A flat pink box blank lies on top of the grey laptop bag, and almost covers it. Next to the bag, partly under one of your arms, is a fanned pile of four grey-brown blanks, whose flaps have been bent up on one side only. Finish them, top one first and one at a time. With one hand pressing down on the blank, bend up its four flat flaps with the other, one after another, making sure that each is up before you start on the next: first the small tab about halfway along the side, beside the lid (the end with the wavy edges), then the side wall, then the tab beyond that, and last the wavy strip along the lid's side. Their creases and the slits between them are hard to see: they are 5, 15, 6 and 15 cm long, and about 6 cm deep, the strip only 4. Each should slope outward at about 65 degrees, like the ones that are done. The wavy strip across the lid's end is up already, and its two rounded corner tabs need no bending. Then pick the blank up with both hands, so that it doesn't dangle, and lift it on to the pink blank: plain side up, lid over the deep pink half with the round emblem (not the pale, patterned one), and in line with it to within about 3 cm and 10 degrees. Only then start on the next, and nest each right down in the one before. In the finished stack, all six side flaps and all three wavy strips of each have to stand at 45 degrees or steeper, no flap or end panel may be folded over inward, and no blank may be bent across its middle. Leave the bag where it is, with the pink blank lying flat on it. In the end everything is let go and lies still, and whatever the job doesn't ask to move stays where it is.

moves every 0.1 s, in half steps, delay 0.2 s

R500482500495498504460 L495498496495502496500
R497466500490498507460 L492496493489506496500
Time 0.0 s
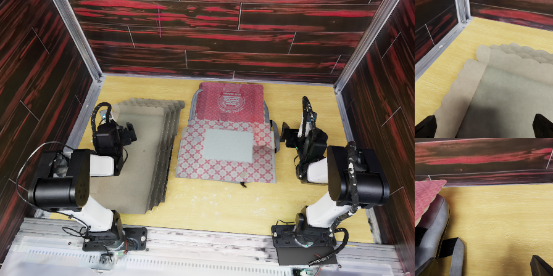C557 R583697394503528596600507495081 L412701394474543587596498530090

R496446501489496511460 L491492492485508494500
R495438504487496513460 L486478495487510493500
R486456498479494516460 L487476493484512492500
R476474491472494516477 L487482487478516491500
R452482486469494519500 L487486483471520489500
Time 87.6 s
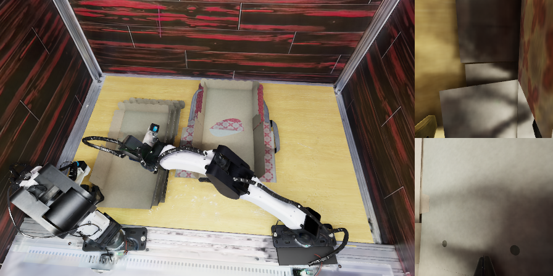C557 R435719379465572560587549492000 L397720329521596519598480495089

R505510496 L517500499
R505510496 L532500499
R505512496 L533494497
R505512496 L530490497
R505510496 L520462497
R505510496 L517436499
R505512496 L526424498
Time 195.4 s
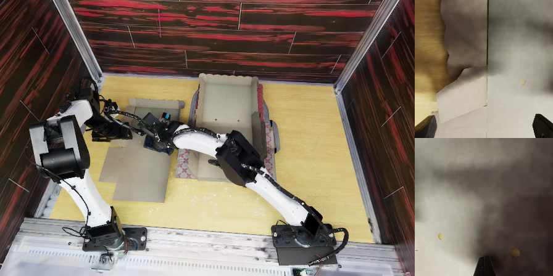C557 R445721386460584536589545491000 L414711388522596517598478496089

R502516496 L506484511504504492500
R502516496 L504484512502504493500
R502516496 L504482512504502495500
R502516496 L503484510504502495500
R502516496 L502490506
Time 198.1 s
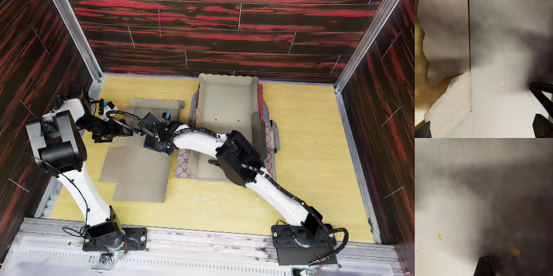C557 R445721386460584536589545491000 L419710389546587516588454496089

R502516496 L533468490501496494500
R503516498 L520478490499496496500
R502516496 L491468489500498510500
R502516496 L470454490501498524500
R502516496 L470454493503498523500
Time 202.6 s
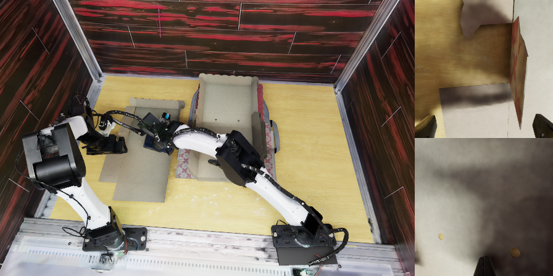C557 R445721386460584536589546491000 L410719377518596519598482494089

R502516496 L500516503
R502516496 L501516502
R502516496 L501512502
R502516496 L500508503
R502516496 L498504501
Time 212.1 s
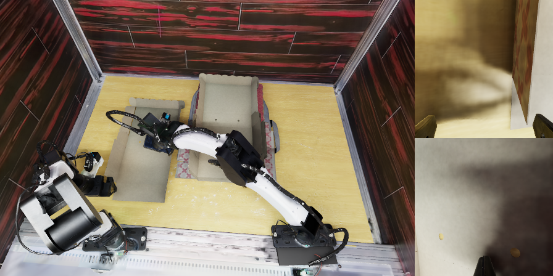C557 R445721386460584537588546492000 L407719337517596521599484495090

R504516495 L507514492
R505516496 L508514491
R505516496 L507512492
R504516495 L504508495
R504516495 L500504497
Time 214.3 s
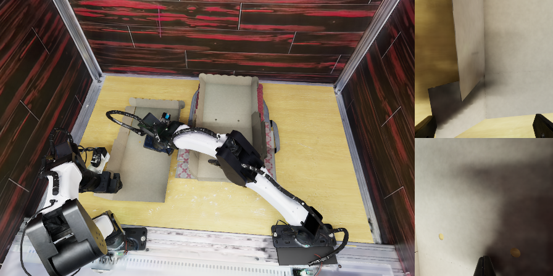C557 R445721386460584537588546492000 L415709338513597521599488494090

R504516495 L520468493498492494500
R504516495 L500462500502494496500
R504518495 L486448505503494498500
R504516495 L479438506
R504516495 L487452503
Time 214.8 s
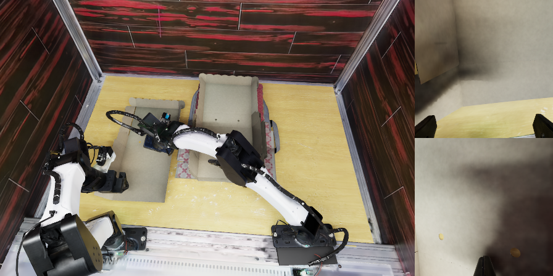C557 R445721386460584537588546492000 L420705335517597518599484496090

R504516495 L496472498
R504518495 L505488494
R504516495 L502488496
R504516495 L500488500
R504516495 L500488503
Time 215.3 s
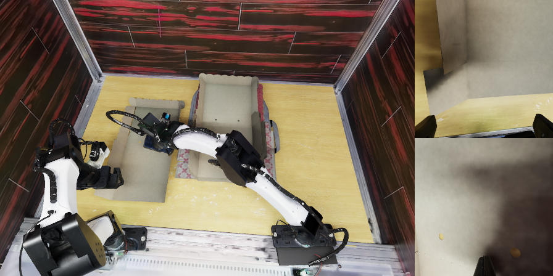C557 R445721386460584537588546492000 L419700336517597518599484497090

R504516495 L500490503
R504516495 L500492503
R504516495 L498496501
R504516495
R504518495
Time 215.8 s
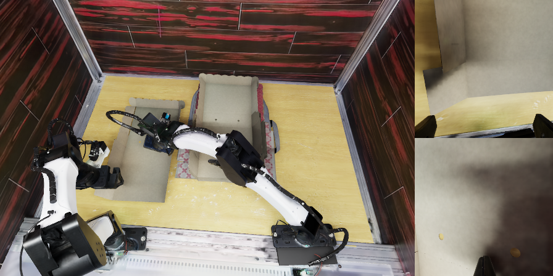C557 R445721386460584537588546492000 L419699336518597518598483496090

R504516495
R504516495
R504516495 L474504502500500493500
R504516495 L447510503501500484500
R504516495 L442528504500500477500
R504516495 L460546503501508472500
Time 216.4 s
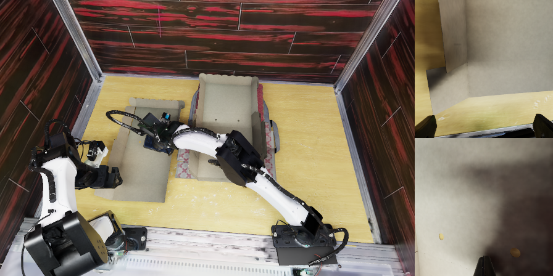C557 R445721386460584537588546492000 L414699336519596519598480500090

R504516495 L489556506507514472500
R504516495 L505562506508512474500
R504516495 L526544505507510477500
R504516495 L541524501505508476500
R504516495 L548494501504504479500
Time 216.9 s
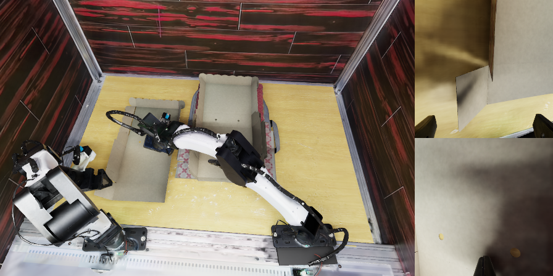C557 R445721386460584537588546492000 L409709336537591517593462499090

R504516495 L553480497502502476500
R504516495 L558472491497502477500
R504516495 L560468489497500480500
R504516495 L557466489497500487500
R504516495 L556466490497498490500
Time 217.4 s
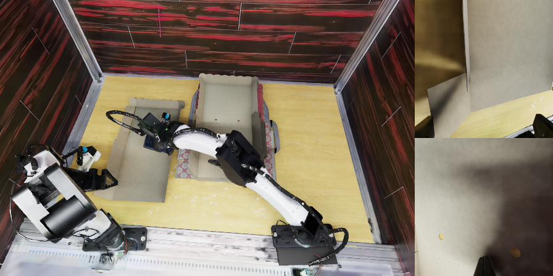C557 R445721386460584537588546492000 L416706337545587519589455495090

R504516495 L541476491496498491500
R504516495 L528486491493496490500
R504516495 L500476493493496508500
R504516495 L476460495495496524500
R504516495 L478466494497498525500
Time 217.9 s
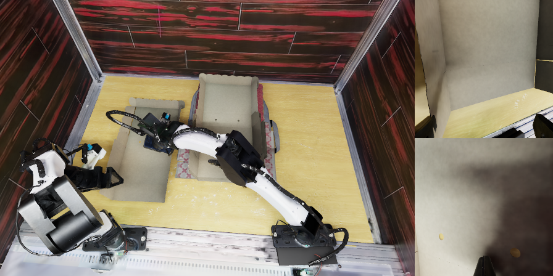C557 R445721386460584537588546492000 L420702337546587519589454495090

R504516495 L489482489495498516500
R504516495 L501504482488498504500
R504516495 L504510482487498500500
R505516496 L503508485490500500500
R504516495 L503508488490500500500
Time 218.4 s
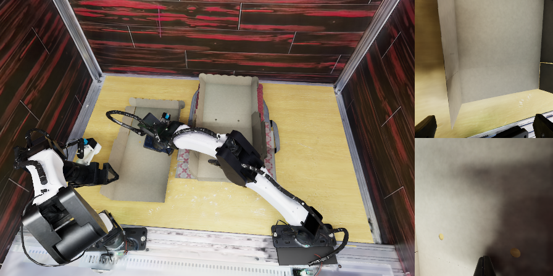C557 R445721386460584537588546492000 L417696338537590522593463495090

R504516495 L504508489493500500500
R504516495 L504506492
R504516495 L504504495
R504516495 L502504496
R504516495 L503504498
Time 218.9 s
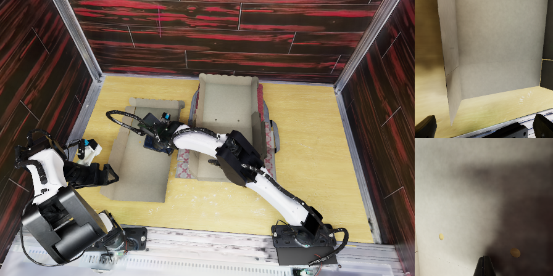C557 R445721386460584537588546492000 L417697337536591519593464496090

R505516496 L503504498
R504516495
R504516495
R504516495
R504516495
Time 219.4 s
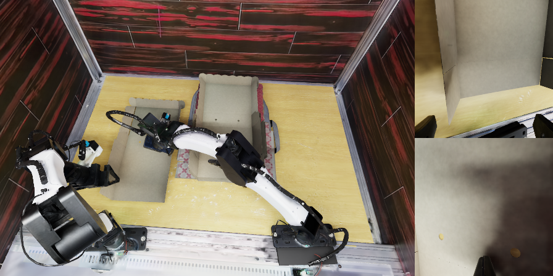C557 R445721386460584537588546492000 L417697336537591518593463497090

R504516495 L484516522502500516500
R504516495 L470534543501500532500
R504516495 L470532540503498530500
R504516495 L465530560505494529500
R504516495 L463528576505492526500
R504516495 L468524577504494522500
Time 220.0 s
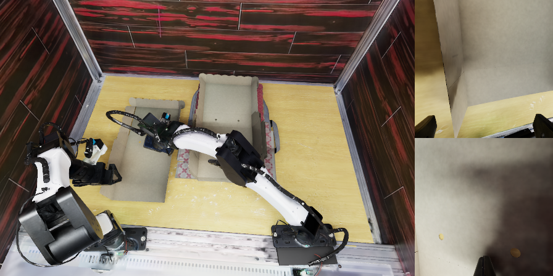C557 R445721386460584537588546492000 L416702341526595516597475494090

R504516495 L472514589508494517500
R504516495 L473500603511492514500
R504516495 L479494617511494511500
R504516495 L482494592510494507500
R504516495 L484496588509492506500
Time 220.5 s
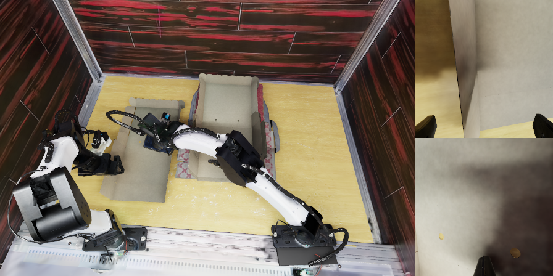C557 R445721386460584537588546492000 L415707353520597514598480494090

R504516495 L488498590509494506500
R504516495 L491498607508496504500
R504516495 L491498587509496506500
R504516495 L488498587508494504500
R504516495 L490498589506494505500
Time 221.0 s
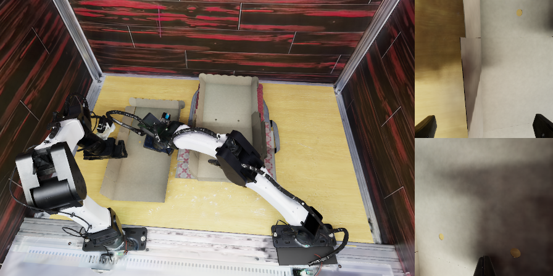C557 R445721386460584537588546492000 L415708369520597515598481495090

R505516496 L492500604505496504500
R504516495 L492500582505496504500
R504516495 L492502579505496504500
R504516495 L493504583505496504500
R504516495 L495506599505498504500
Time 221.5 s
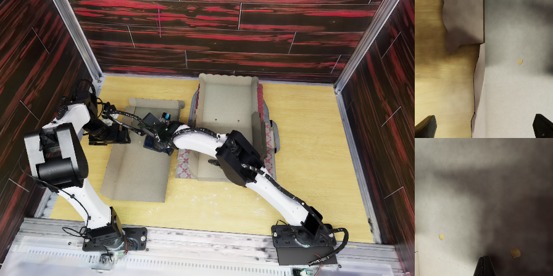C557 R445721386460584537588546492000 L415709382519597516598482496090

R504516495 L499518601
R504516495 L499522591
R504516495 L500524578
R504516495 L499520564
R504516495 L498514547
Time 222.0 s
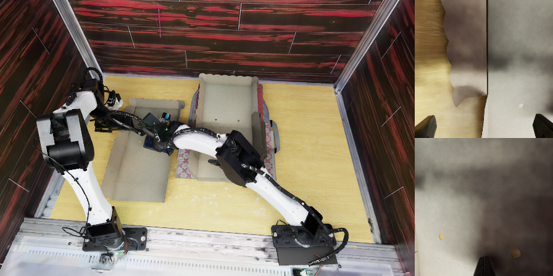C557 R445721386460584537588546492000 L416713401518597518598482495090

R504516495 L497518530
R504516495 L499522518
R504516495 L501528514
R504516495 L501530514
R504516495 L499530511
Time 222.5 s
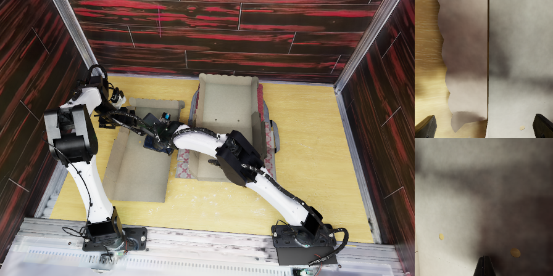C557 R445721386460584537588546492000 L417715405518597518598482496090

R504516495 L497530510
R505516496 L496530511
R504516495 L499532511
R504516495 L499530511
R504516495 L497524510
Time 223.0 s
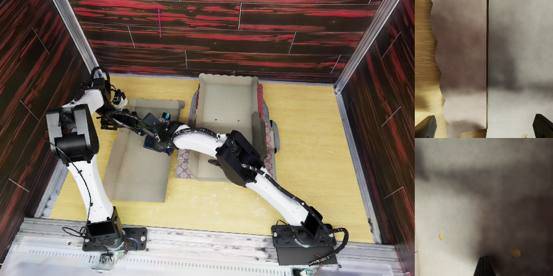C557 R445721386460584537588546492000 L417718405518597518598482496090

R504516495 L496518511
R504516495 L493516510
R504516495 L494514509
R505516496 L494514509
R504516495 L495514506
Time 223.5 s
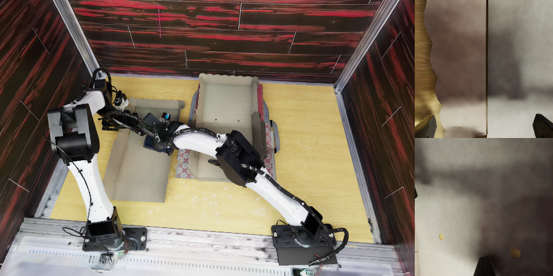C557 R445721386460584537588546492000 L417720405518597518598483496090

R504516495 L496508505
R504516495 L498504504
R504516495 L498504504
R504516495 L498504504
R504516495 L498504504
R505516496 L498504504
R504516495 L498504504
R504516495 L498504504
R504516495 L498504504
R504516495 L498504504
R504516495 L498504504
R504516495 L515504506
R504516495 L531504511
R505516496 L534500509
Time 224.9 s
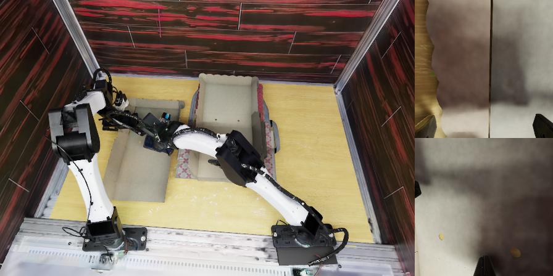C557 R445721386460584537588546492000 L417720405517597518599483496090

R505516496 L540496507
R504516495 L536484500501502494500
R504516495 L532472496500502493500
R504516495 L538462496498504491500
R504516495 L544454494498504491500
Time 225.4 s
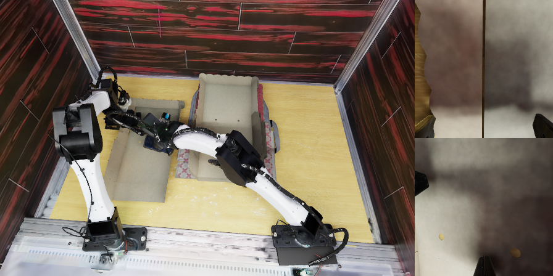C557 R445721386460584537588546492000 L419721407513597519599488497090

R504516495 L534450494499504486500
R504516495 L526450495498504481500
R504516495 L519452495500506477500
R504516495 L515454496500506477500
R504516495 L511460494500506477500
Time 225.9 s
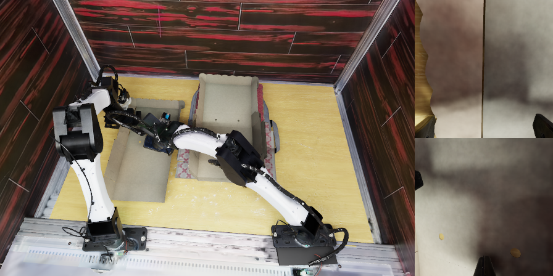C557 R445721386460584537588546492000 L419718407514597518599486498090

R504516495 L509462496501506479500
R504516495 L504464495501504482500
R504516495 L500464493501504484500
R504516495 L501466492500504487500
R504516495 L504470489499504488500
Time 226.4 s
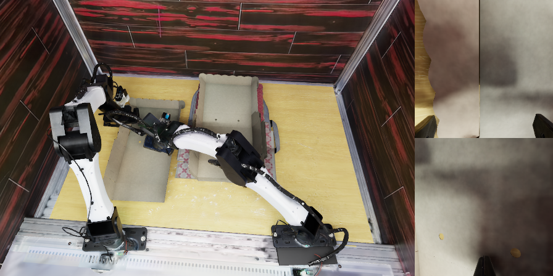C557 R445721386460584537588546492000 L419716408521596519598479497090

R504516495 L507472490498504491500
R504516495 L507474490500502493500
R504516495 L506474491500502493500
R504516495 L506474491500502493500
R504516495 L504474492
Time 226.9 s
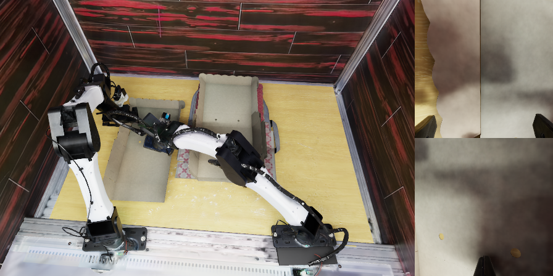C557 R445721386460584537588546492000 L419715408523596518597477496090

R504516495 L502476496
R504516495 L502480499
R504516495 L501482502
R504516495 L500482503
R504516495 L499482506
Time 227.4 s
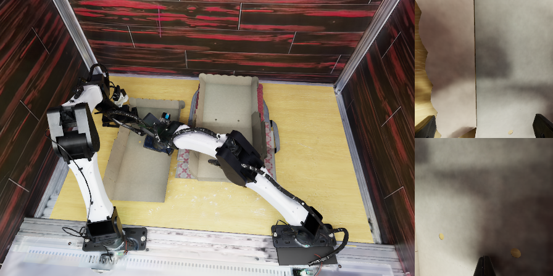C557 R445721386460584537588546492000 L420714406526595515596474496090

R504516495 L499486506
R504516495 L498492504
R504516495
R504516495
R504516495
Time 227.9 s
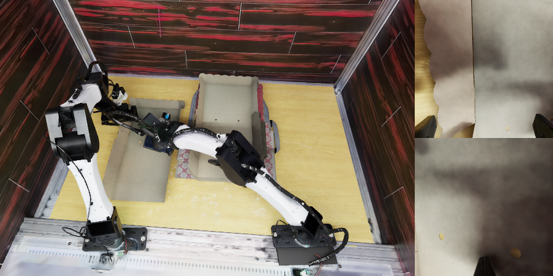C557 R445721386460584537588546492000 L420712407526595518597474495090

R504516495
R504516495
R504516495
R504516495
R505516496
R504516495
R504516495
R504516495 L490516500500500493500
R504516495 L482530499498500484500
R504516495 L486538498497502477500
R504516495 L499548498497502472500
R504516495 L525544496494504472500
R504516495 L542532496495504474500
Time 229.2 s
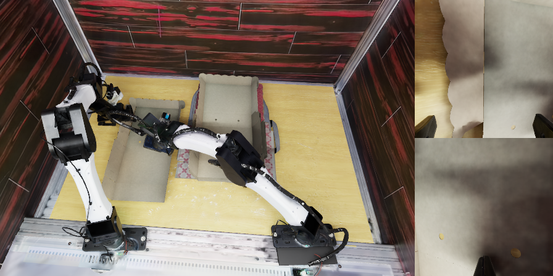C557 R445721386460584537588546492000 L415713407532593519595468497090

R504516495 L548512496495504474500
R504516495 L546500495495504474500
R504516495 L550494492495502476500
R504516495 L548492491493502480500
R504516495 L551490488492502486500
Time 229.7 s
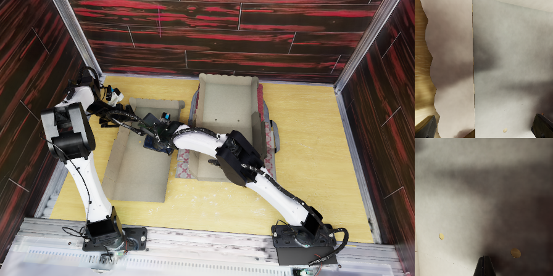C557 R445721386460584537588546492000 L419712408544588520590456496090

R504516495 L554482489491502489500
R504516495 L544484492494500492500
R504516495 L531484494495500494500
R504516495 L502468496499498508500
R504516495 L480452497500498523500
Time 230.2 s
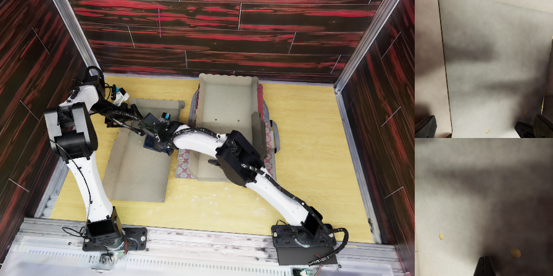C557 R445721386460584537588546492000 L425711407548586517588452496090

R504516495 L480456497500500523500
R504516495 L488470494501500517500
R504516495 L499492488494500509500
R504516495 L503506485492500506500
R504516495 L507508487492500503500
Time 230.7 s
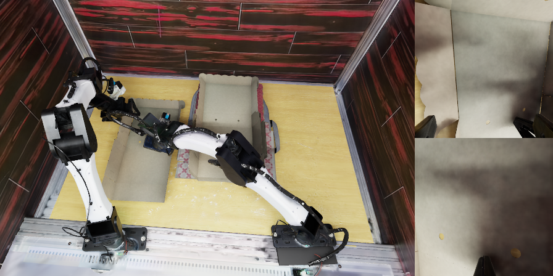C557 R445721386460584537588546492000 L422704408540589520592460495090

R504516495 L507506490494500502500
R504516495 L508506491
R504516495 L505504494
R504516495 L501504494
R504516495 L501504494
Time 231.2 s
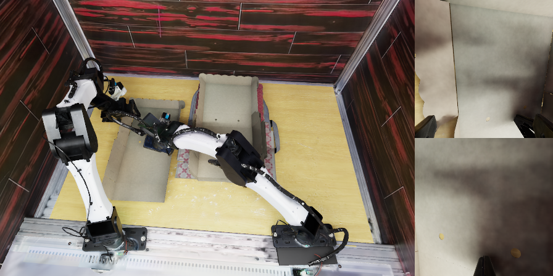C557 R445721386460584537588546492000 L423705407539591518592462496090

R504516495 L499504496
R504516495 L500502497
R504516495
R504516495
R505516496
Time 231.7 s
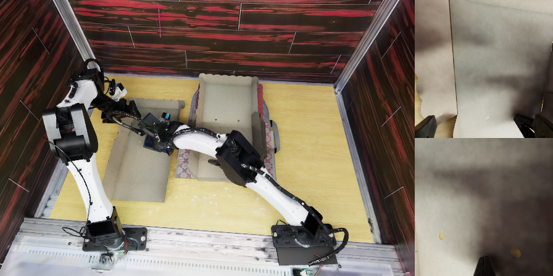C557 R445721386460584537588546492000 L423705406539591516592461497090

R504516495 L476512501
R504516495 L457522500
R504516495 L454526500
R504516495 L463542501
R504516495 L480552503
R504516495 L494560502
R504516495 L496562505
R504516495 L496556505
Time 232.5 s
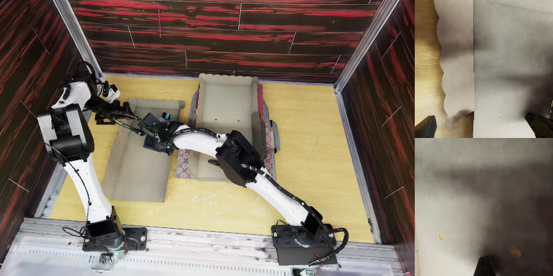C557 R445721386460584537588546492000 L417708406538591519593462498090

R504516495 L499550506
R504516495 L504548505
R504516495 L507548502
R504516495 L507548502
R504516495 L508548504
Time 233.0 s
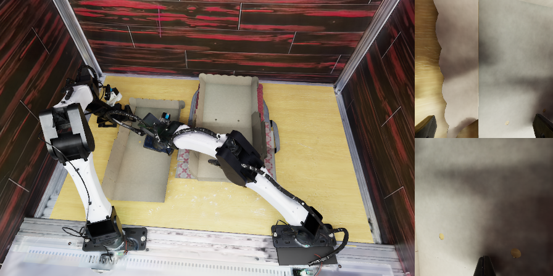C557 R445721386460584537588546492000 L417712406538591519593462497090

R504516495 L508542504
R504516495 L507538502
R504516495 L506534501
R504516495 L504534502
R504516495 L504532502
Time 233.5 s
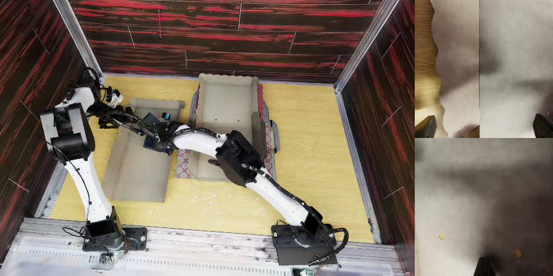C557 R445721386460584537588546492000 L417714406538591519593462496090

R504516495 L504528499
R504516495 L504516502
R504516495 L502502503
R504516495
R504516495
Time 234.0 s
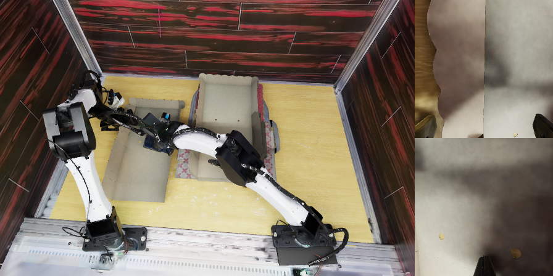C557 R445721386460584537588546492000 L418718406539591517592461497090

R504516495
R504516495 L502500503
R504516495
R504516495
R504516495
R504516495
R504516495
R504516495 L511498504502504496500
R504516495 L521498504501504492500
R504516495 L527494502500504487500
R504516495 L528490501499502486500
R504516495 L528482497498502484500
R504516495 L526476495496500485500
R504516495 L534468494497500482500
R504516495 L541460494495500481500
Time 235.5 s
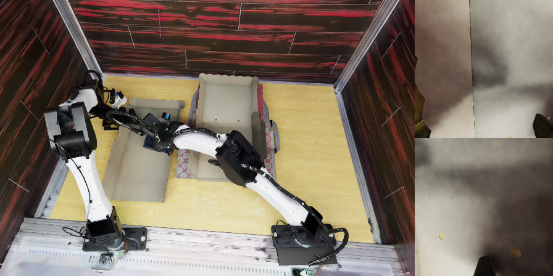C557 R445721386460584537588546492000 L420717407542589517590458495090

R504516495 L548454494495500484500
R504516495 L548452491496498488500
R504516495 L533458490497496492500
R504516495 L514460492498496497500
R504516495 L490442493500494510500
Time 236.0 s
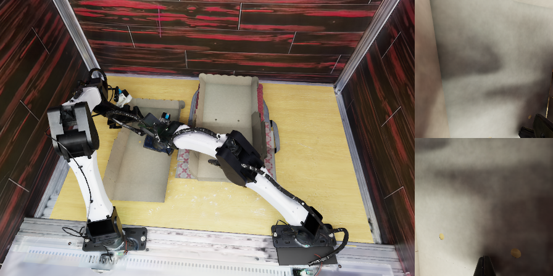C557 R445721386460584537588546492000 L427715407548586516588452493090

R504516495 L471424495501496524500
R504516495 L471426495503496523500
R504516495 L474432495503496520500
R504516495 L480448490503494513500
R504516495 L483460491501494512500
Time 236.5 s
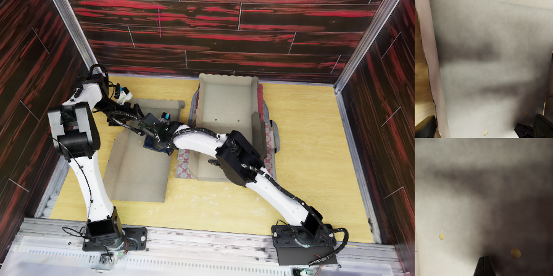C557 R445721386460584537588546492000 L426710408543589516590457493090

R504516495 L486462491502496509500
R504516495 L487462493502496509500
R504516495 L491464494502496506500
R504516495 L492474499502496503500
R504516495 L496488501
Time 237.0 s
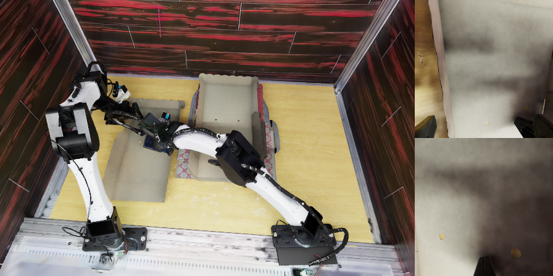C557 R445721386460584537588546492000 L425706406540591516592461494090

R504516495
R504516495 L497504500
R504516495 L498504501
R504516495 L498504501
R504516495 L500504500
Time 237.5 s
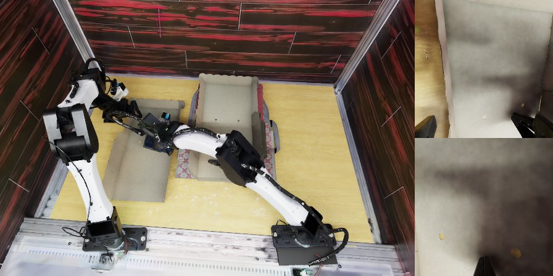C557 R445721386460584537588546492000 L424705406539591516592461495090

R504516495 L500504500
R504516495
R504516495
R504516495
R504516495
R502508499 L476494491503500500460
R500500503497498500500 L448482482504498502460
R498496504 L439478476504498502469
R497476502500498503500 L440480451506498501490
R496456501502498506500 L454484430507500502495
R496454501503498508500 L476490435506502501500
